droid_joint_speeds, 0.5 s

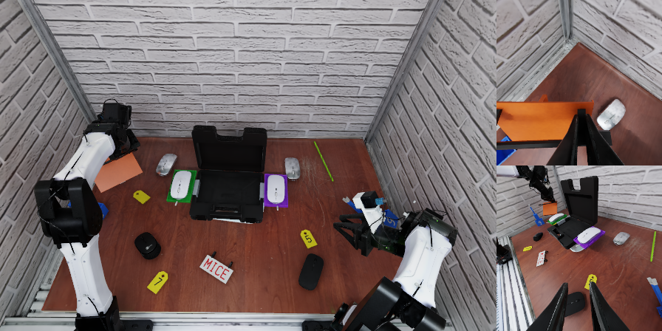R joints -41 69 54 -81 -66 -86, 228 -298 223, 58 70 -41, 71 -68 -18, 31. L joints 3 121 110 -45 -16 -30, 541 381 160, 52 30 -80, 60 -80 9, 11. Camera -119 -43 881, 63 -1 -77, 0 -100 2

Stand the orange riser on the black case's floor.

[0.29, 0.14, -0.13, -0.07, -0.05, -0.02, 0.67, -0.03, -0.35, -0.31, 0.05, 0.29, 0.05, 1.00]
